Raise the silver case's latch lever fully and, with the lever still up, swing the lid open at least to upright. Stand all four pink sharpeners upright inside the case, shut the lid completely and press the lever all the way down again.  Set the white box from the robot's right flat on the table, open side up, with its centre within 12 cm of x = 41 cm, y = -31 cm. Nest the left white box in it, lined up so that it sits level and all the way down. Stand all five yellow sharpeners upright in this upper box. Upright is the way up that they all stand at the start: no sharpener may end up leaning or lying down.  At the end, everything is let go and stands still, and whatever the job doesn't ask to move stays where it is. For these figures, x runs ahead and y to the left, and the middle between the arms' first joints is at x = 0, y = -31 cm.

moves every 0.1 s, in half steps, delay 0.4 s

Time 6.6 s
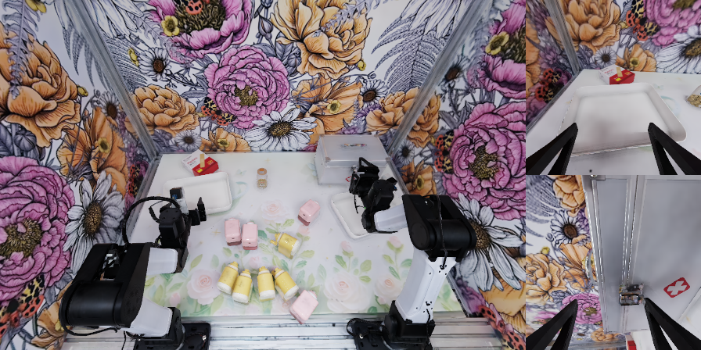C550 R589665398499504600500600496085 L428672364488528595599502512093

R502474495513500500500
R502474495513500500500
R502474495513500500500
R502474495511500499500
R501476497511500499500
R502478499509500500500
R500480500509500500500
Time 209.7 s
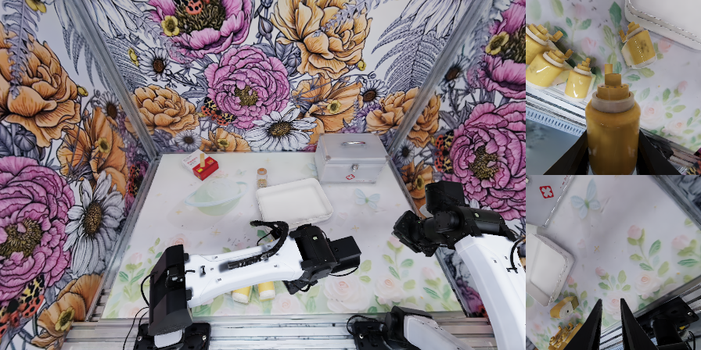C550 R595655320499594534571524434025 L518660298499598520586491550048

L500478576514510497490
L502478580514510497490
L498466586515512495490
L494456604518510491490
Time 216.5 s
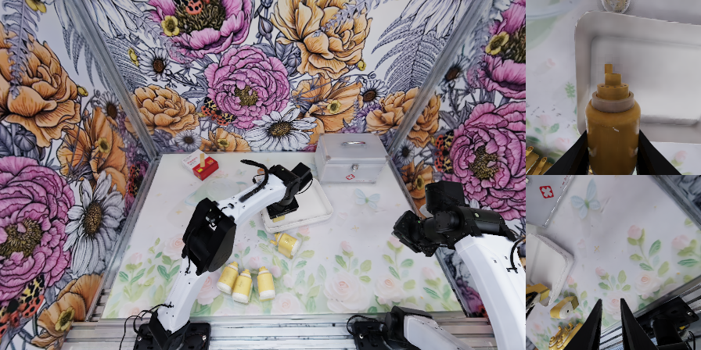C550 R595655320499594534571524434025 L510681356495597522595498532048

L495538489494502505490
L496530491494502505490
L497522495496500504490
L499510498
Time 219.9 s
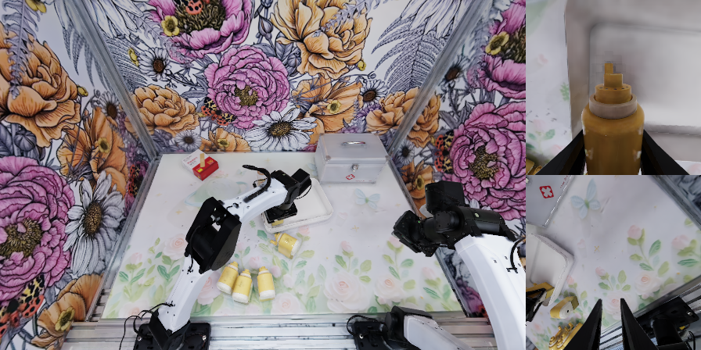C550 R595655320499594534571524434025 L509687355493598519595501532057

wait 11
L499454498502500499500
L499406498506500495500
L496364491510500493500
L487340479512500492500
L479366448515502495500
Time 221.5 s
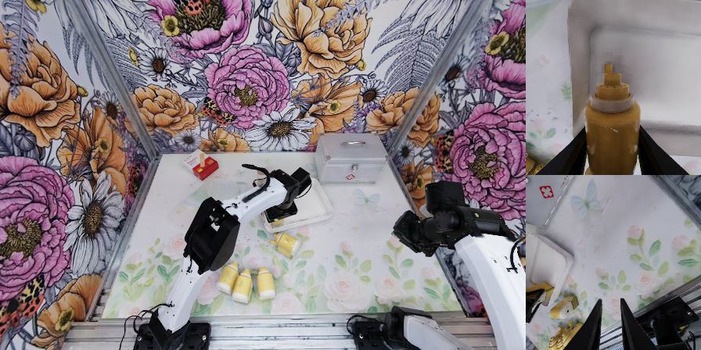C550 R595655320499594534571524434025 L509686355493598520595500532057

L475402423520504499500
L478444415517504503500
L487474419517504503500
L490488431521500501500
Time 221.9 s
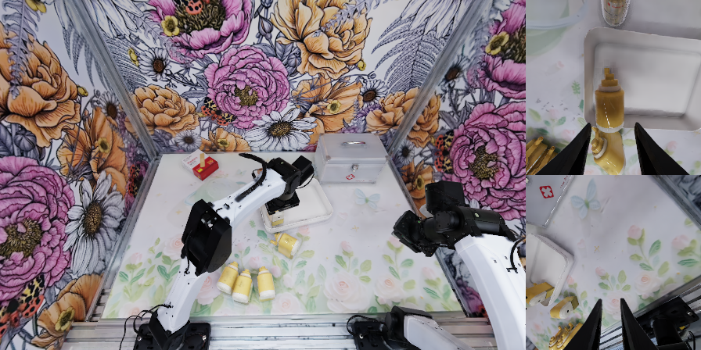C550 R595655320499594534571524434025 L510670355496597524595495532057

L487492433523500502500
L488484430526500498500
L489478429528498497500
L488478435527498496500
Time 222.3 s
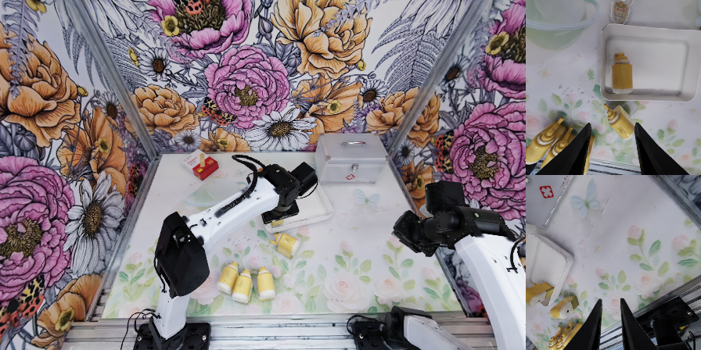C550 R595655320499594534571524434025 L506661341495595530596496527057

L482484433525498501509
L475488432522496504509
L469490428521496507505
L471492450516494505500
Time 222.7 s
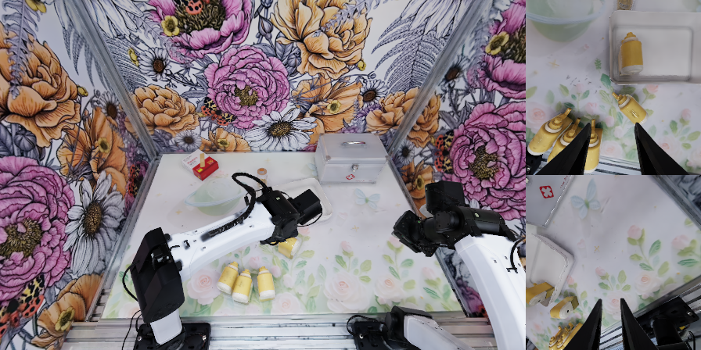C550 R595655320499594534571524434025 L504662327493592539597498523057

L467490447518494504500
L468490440521496505500
L466490432521498507500
L471500423521498507500
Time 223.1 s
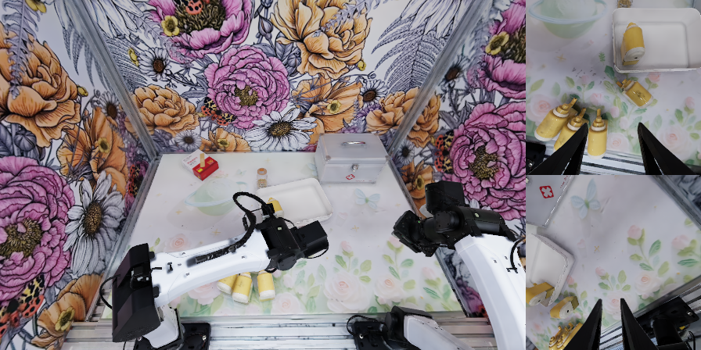C550 R595655320499594534571524434025 L503661314492588547598498519065

L471510432522496509500
L470516444521494510500
L475528468515492508500
L480536492512492505500
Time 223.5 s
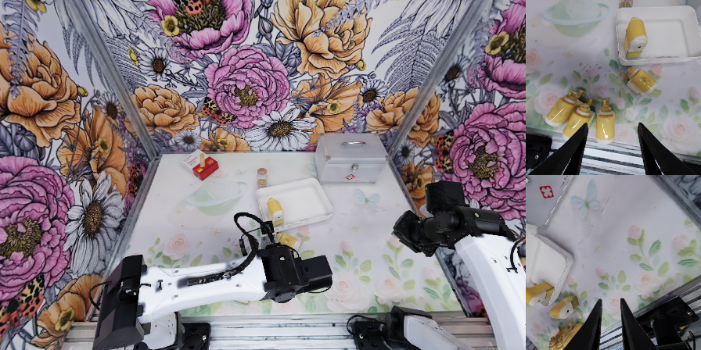C550 R595655320499594534571524434025 L501660303491584554599499517065

L484544504508492507500
L491540504506494504500
L499534503505496502500
L498530501
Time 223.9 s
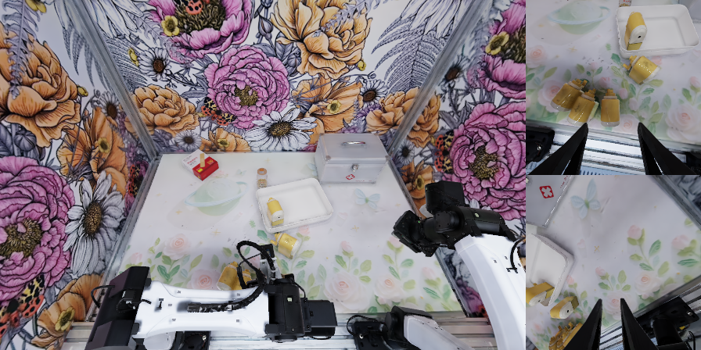C550 R595655320499594534571524434025 L500663293491579560599500515065

L496526502
L494526501
L496526500
L496526500
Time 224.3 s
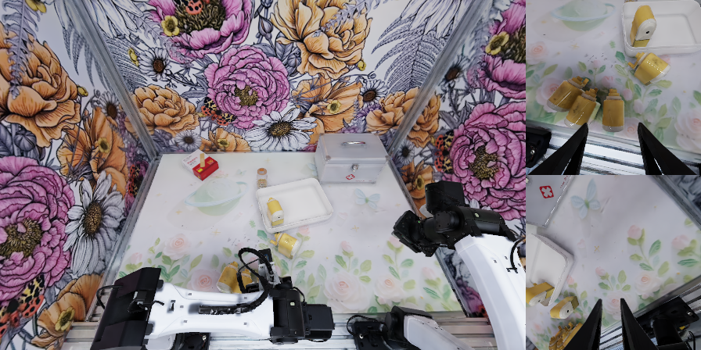C550 R595655320499594534571524434025 L499668293488578561598501518065

L494520501
L492514502
L492508502
L492508502
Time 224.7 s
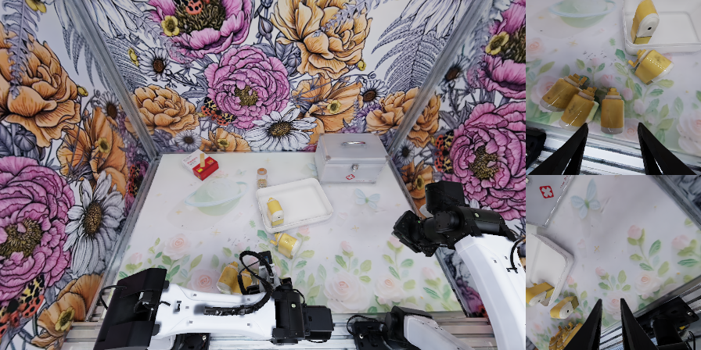C550 R595655320499594534571524434025 L499671293488578561598500519065

L490508503504500504500
L490508503
L494504501
hold
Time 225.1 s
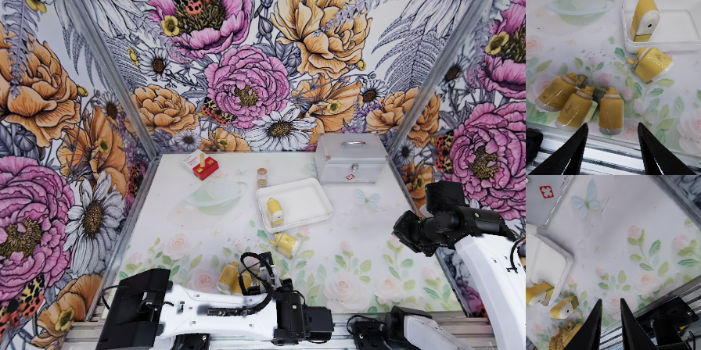C550 R595655320499594534571524434025 L500672293488578561598500519065

hold
hold
hold
L501522502500502500500
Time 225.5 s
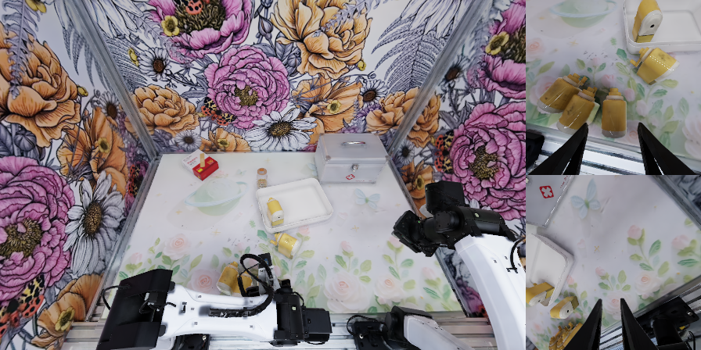C550 R595655320499594534571524434025 L498673293487577563598501519065

L500546504
L500544504
L506546504497504499500
L513540504498506496500
L512542505498506496500
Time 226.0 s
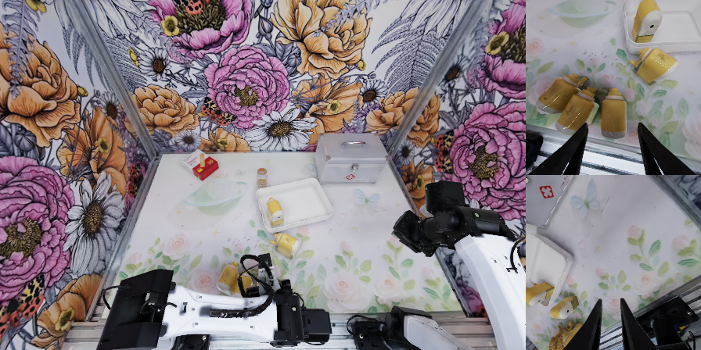C550 R595655320499594534571524434025 L498674293487577563598501519065

L509532504
L510526506
L510520506
L505522506
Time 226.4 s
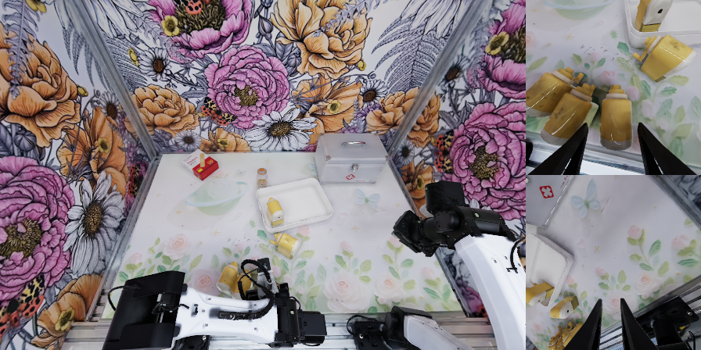C550 R595655320499594534571524434025 L498681293487576563598502518065

L504522507
L502522508
L502520508498504501500
L502520508
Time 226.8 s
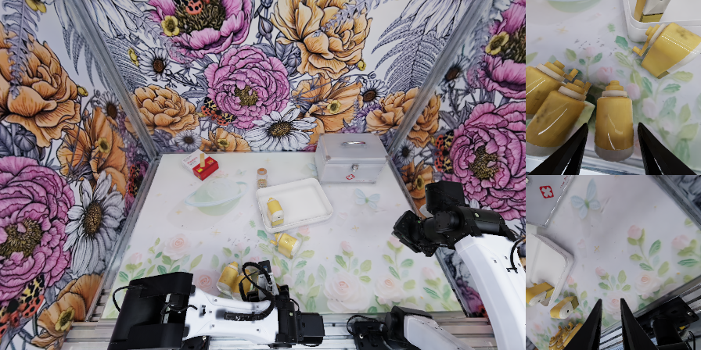C550 R595655320499594534571524434025 L498686293489577563599501517065

L502514508
L504508507
L501504506
L499504507
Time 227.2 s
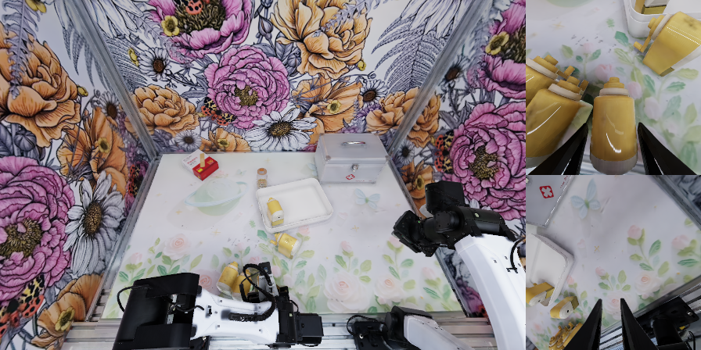C550 R595655320499594534571524434025 L499689294489577563599501516065

L498504505
L496504506
L498502505499500503464
L499502503501500502464
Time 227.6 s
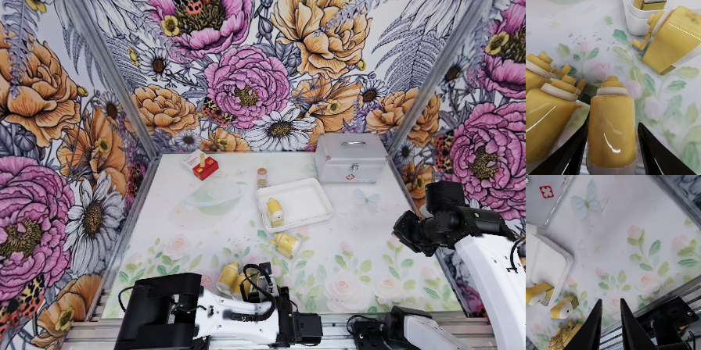C550 R595655320499594534571524434025 L499690294490577563599500515065

L500500500500500500481
L500500500500500500483
L500500500500500500483
L500500500500500500483
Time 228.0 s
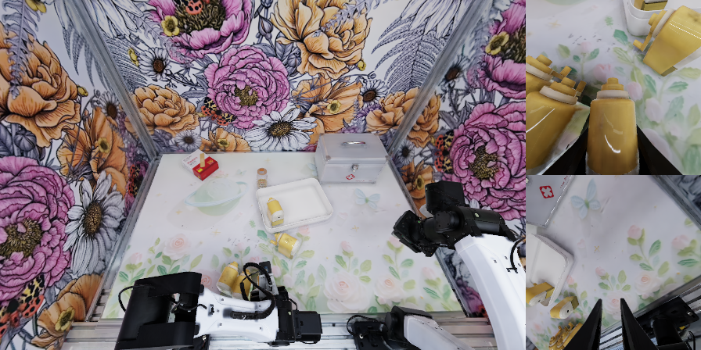C550 R595655320499594534571524434025 L499690295490577563599501515049

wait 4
L505452502502500495490
L508402503503500492490
L509356509504502489490
L509324513502506486490
L508324534501516488490
L505338551500528496490
L511360571501540502490
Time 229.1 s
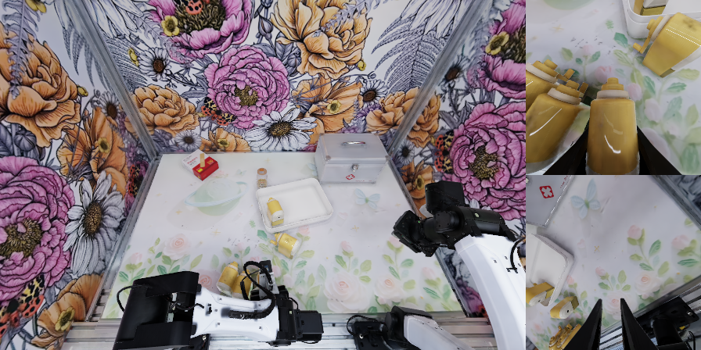C550 R595655320499594534571524434025 L499686295490577563599501515048

L521376579500552504490
L532406578502556504490
L545428576504556500490
L550444560506550495490
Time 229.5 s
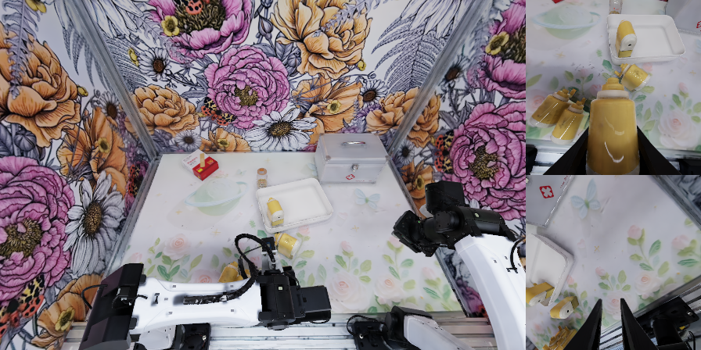C550 R595655320499594534571524434025 L503661301500577564599492509048

L561456559507548492490
L569464566508546489490
L576472576511546490490
L580470583513546487490
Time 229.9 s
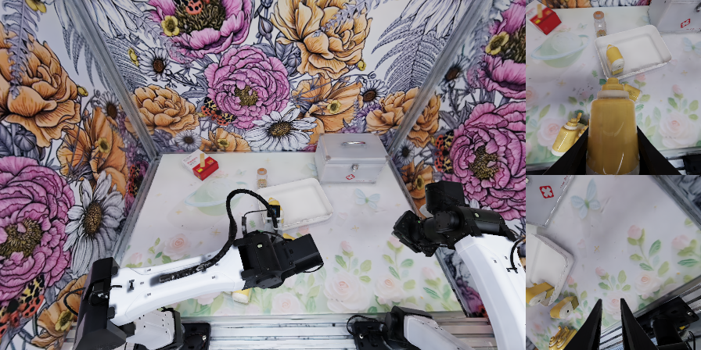C550 R595655320499594534571524434025 L503652315506579562599501490048

L581458587514548484490
L580444581516546479490
L582434584519548475490
L582434584519550475490
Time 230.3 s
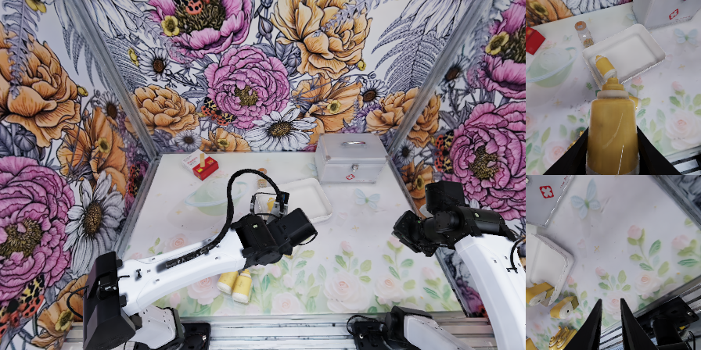C550 R595655320499594534571524434025 L507653326512580559596506472048

L580436579519546475490
L580436583520548477490
L582434584521550476490
L580430579521548474490
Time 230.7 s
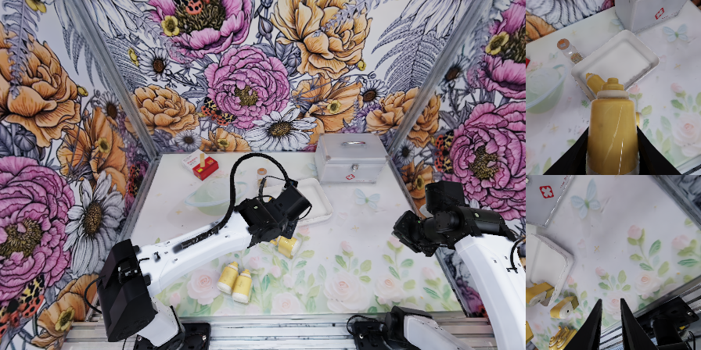C550 R595655320499594534571524434025 L512655338522580556589507456048

L576434581520550477490
L576438581516554479490
L569440566514546479490
L565442564515548481490
